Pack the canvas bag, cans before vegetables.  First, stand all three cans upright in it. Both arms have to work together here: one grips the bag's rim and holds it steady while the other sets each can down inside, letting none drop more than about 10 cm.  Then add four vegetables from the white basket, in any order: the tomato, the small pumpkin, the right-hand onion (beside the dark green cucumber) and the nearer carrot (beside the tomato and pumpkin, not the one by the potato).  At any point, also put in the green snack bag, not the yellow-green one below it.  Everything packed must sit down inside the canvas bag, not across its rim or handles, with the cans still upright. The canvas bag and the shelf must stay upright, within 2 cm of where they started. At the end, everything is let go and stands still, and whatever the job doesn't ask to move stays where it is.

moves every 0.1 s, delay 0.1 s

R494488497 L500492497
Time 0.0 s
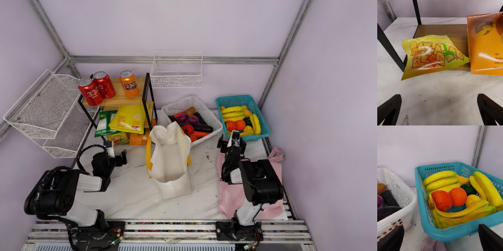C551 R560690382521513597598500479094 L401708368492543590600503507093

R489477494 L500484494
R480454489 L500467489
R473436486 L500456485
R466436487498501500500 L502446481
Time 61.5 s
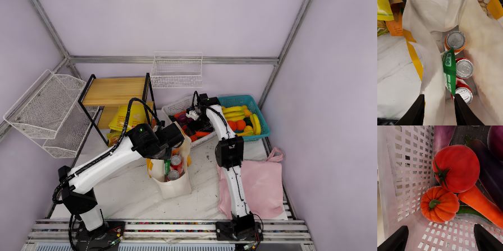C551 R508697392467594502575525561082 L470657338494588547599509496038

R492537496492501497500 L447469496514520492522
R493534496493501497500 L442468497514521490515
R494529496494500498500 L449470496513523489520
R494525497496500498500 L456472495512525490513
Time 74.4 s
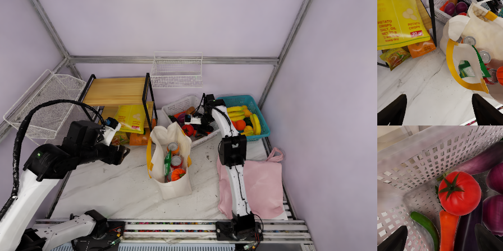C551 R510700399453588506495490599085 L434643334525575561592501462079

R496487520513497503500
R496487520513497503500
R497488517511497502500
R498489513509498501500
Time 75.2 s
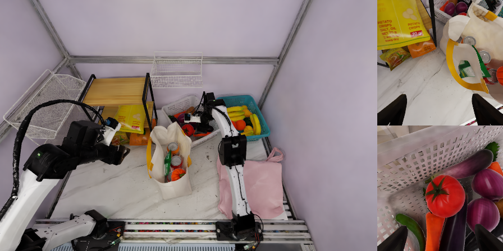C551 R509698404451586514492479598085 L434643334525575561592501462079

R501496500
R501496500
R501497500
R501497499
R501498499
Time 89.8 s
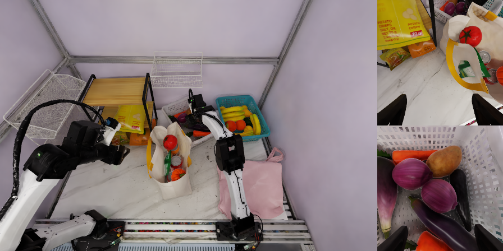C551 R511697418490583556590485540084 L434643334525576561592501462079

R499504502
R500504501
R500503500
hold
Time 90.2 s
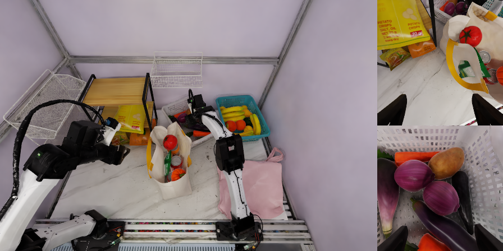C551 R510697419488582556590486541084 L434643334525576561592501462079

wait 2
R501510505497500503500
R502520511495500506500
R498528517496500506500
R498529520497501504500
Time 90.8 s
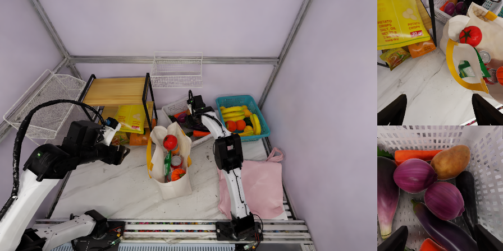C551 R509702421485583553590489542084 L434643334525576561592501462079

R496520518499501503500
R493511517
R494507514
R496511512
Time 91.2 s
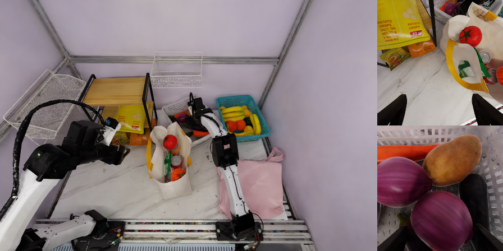C551 R509711427483584552590492543084 L434643334525576561592501462079

R498509506
R500505501
R502505497497501500500
R502505497497501500500
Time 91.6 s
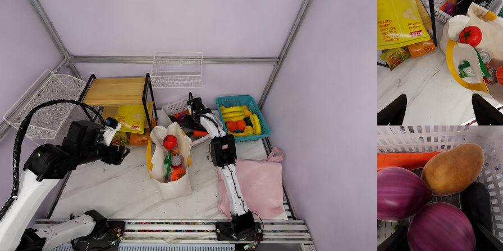C551 R508713430482583554590492543084 L434643334525576561592501462079

R502505497
R501504497
R501504497
R501504497
R501504497
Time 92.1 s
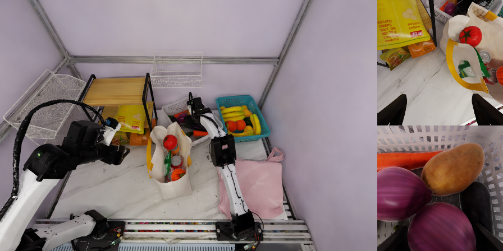C551 R508713430482583553590492543084 L434643334525576561592501462079

R501504497
R501504497
R501504497
R501504497
R501504497499501499495
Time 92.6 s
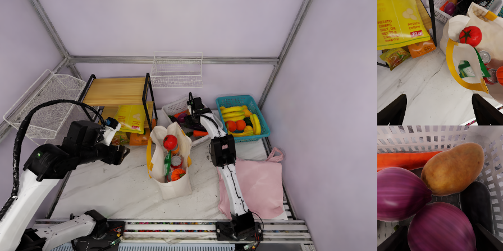C551 R508713430482583553590492542084 L434643334525576561592501462079

R501504497499501499495
R501504497499500499490
R502503498499500499490
R502503498499500499490
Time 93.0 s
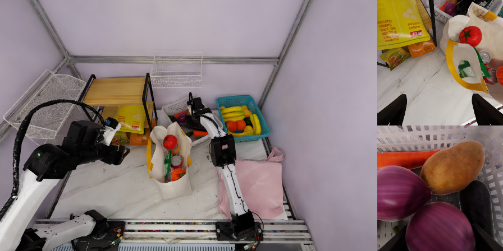C551 R508713429483583553591493542074 L434643334525576561592501462079

R501501499500500499490
R501501499500500499490
R501500499500500499490
R502501499500500499490
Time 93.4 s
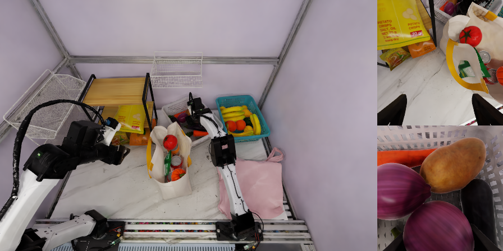C551 R508714429483583552591493541068 L434643334525576561592501462079

R501501499500500499495
R501501499500500499495
R501500499500500499495
R502501500500500499505
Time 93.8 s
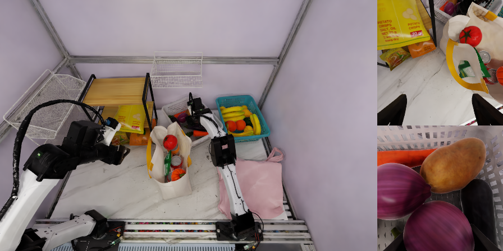C551 R508714429483583553591493541067 L434643334525576561592501462079

R502492500
R502484499
R501476500502500500500
R500469501504500501500
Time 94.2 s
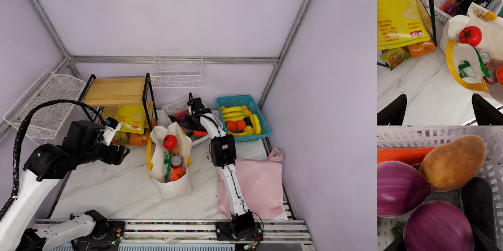C551 R508714428483584551591493541067 L434643334525576561592501462079

R499456505507499502500
R499444505509499503500
R499429502511500503500
R499414502513500504500
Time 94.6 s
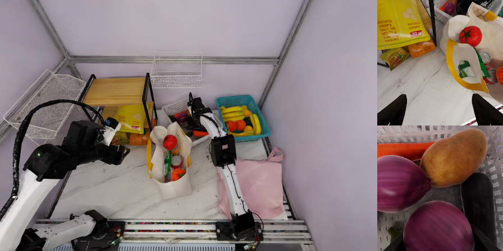C551 R509713427484586549591493541068 L434643334525576561592501462079

R503392496516504503500
R507376490518507502500
R511366482519511502500
R513368476519513502500
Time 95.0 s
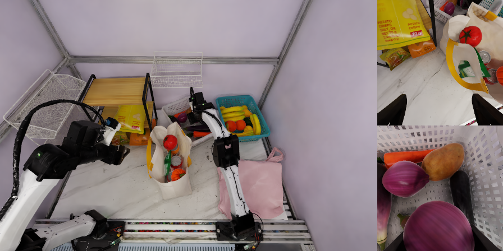C551 R512697423488585552592490537068 L434643334525576561592501462079

R511380470517513503500
R511393467516513503500
R505410462513513503500
R499419457511513503500
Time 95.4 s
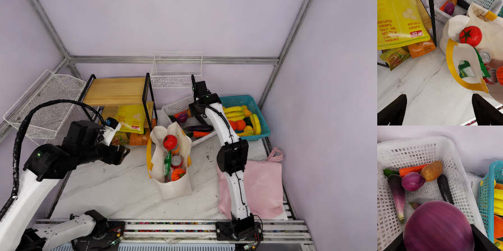C551 R515670413496580560595485526068 L434643334525576561592501462079

R487435445506511503500
R478447436502511502500
R472456428501511502500
R471461423500511501500
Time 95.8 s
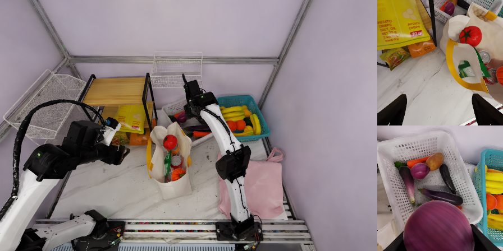C551 R509660396504582557597483519068 L434643334525576561592501462079

R473462422502512503500
R476464422504514504500
R478467426506515508500
R478470429508515511500
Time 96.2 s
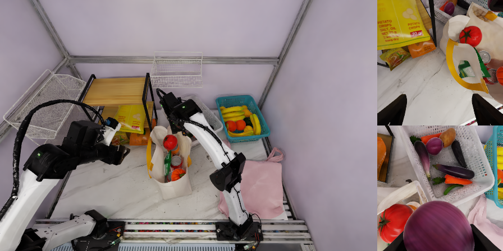C551 R495658370510586550597480516068 L434643334525576561592501462079

R484481444508514510500
R488489458507513509500
R493502475505511505500
R495511486503508501500
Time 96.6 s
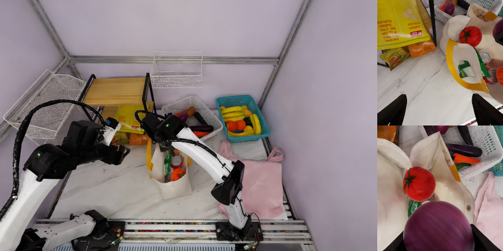C551 R487660350513587548598480509068 L434643334525576561592501462079

R496519493501506497500
R495523497500504495500
R492524500501503495500
R493524502501502496500
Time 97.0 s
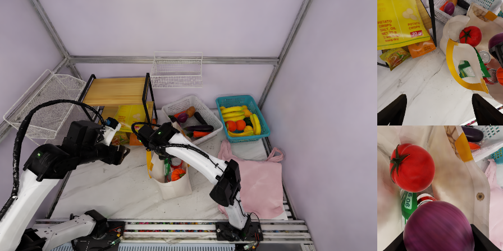C551 R487671345523588542596472506068 L434643334525576561592501462079

R494518504504501500500
R494512506506501504500
R492502507507501506500
R490489509509501508500
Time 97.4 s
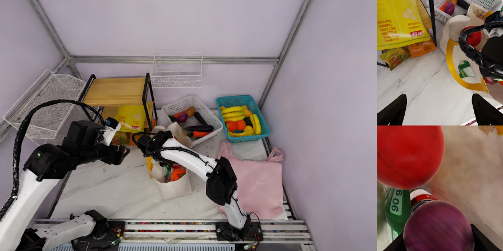C551 R489683344531587537593464506068 L434643334525576561592501462079

R489484508507501509514
R490484507507500508513
R490484506506500508508
R489485505506500509500
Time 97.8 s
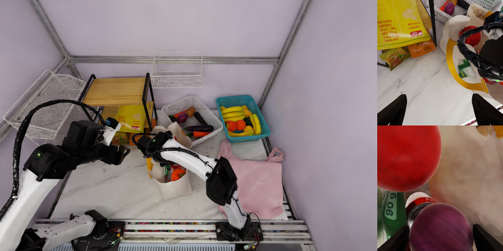C551 R489683345532586539593463505080 L434643334525576561592501462079

R490485504505500508500
R492486503504500507500
R495489501503500504500
R497492500502500503500
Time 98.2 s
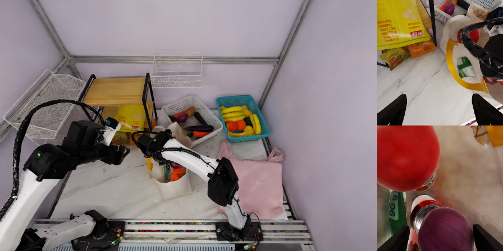C551 R486681346527586543595468504080 L434643334525576561592501462079

R499495500
R502497500
R503499500
R503500500
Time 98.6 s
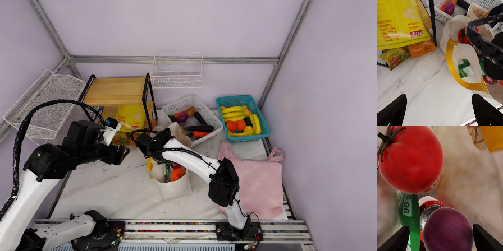C551 R485679346524586544596471504080 L434643334525576561592501462079

R504501499
R503501499
R503501499
R503500500
R502501500
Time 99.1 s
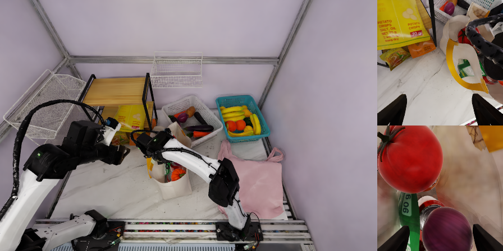C551 R485679346525586544596471504080 L434643334525576561592501462079

hold
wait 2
R500489500
R499478500
R499462502503500505500
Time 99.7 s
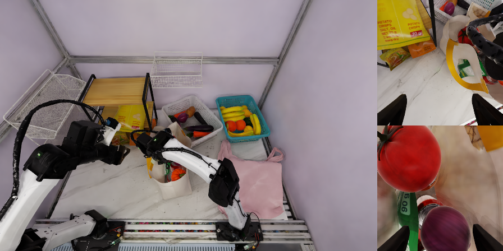C551 R486677346524586544596471504080 L434643334525576561592501462079

R501457504505500508500
R507463507505500507500
R509461510506500508500
R515468518501488501500
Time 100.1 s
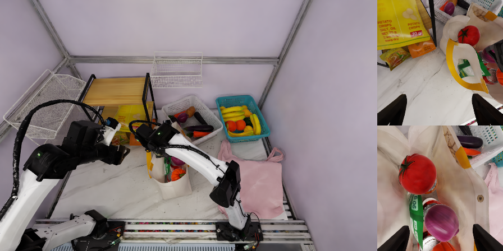C551 R485664347517586549598480502080 L434643334525576561592501462079

R519478523496475493500
R525491532489461487495
R528499537484451484495
R529501542485443488490
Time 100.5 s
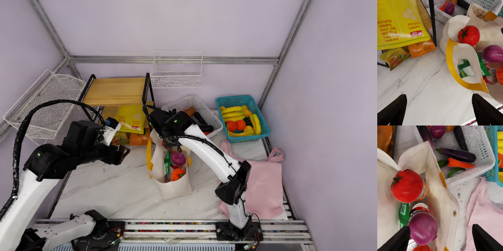C551 R495656356511587548595477519077 L434643334525576561592501462079

R527503543486437492490
R522510544490433495490
R518508547495430499490
R513514547501429499490
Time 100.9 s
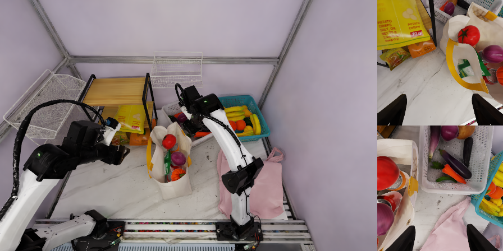C551 R511653370497592539573476564062 L434643334525576561592501462079

R510518548506429499490
R503526542508437498490
R497528540509445498494
R490541538505461499500
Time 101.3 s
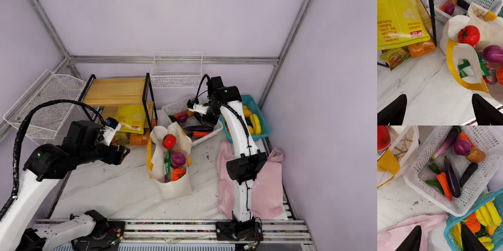C551 R522656383479592533528473592048 L434643334525576561592501462079

R485553537500474500500
R481567536495484501500
R480577534491490501500
R479582531490493501500
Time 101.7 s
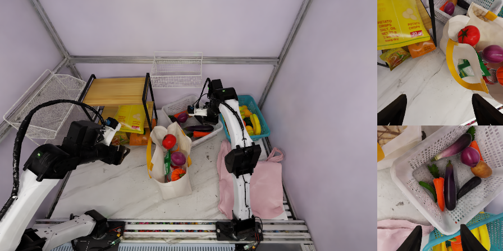C551 R521670392475593527505474596048 L434643334525576561592501462079

R480582529490495501500
R481566524494496502500
R482551520497496503500
R484530513500496504500
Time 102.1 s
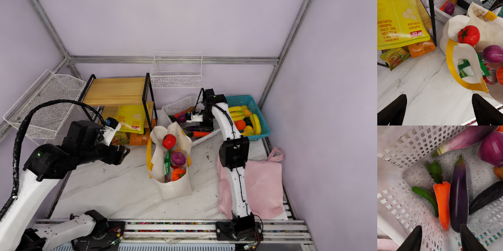C551 R519692399477596516503484599048 L434643334525576561592501461079

R487520508500497504500
R489517505499497504500
R489517502498497503500
R490517500497497503500
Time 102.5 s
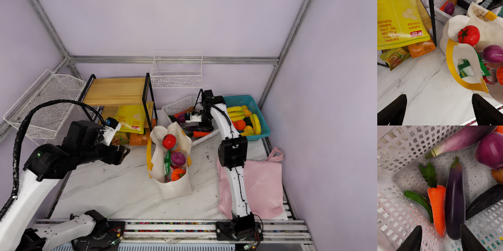C551 R518694401477595518503482598048 L434643334525576561592501462079

R490517500497497503500
R491517499497497503500
R494516499497498502500
R497510499
